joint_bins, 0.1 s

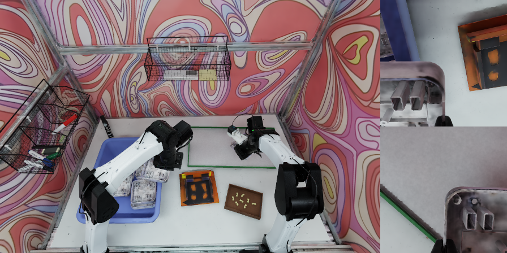R joints 1 104 77 -41 -14 -34, 418 -256 106, 37 23 -90, 60 -80 4, 2. L joints -44 116 117 -89 -6 -34, 293 52 182, 9 6 -99, -15 -99 -8, 2. Camera -100 -44 873, 66 1 -75, -1 -100 -3

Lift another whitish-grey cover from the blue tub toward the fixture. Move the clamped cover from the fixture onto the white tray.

123 141 146 123 132 141 0 121 130 130 128 125 146 0
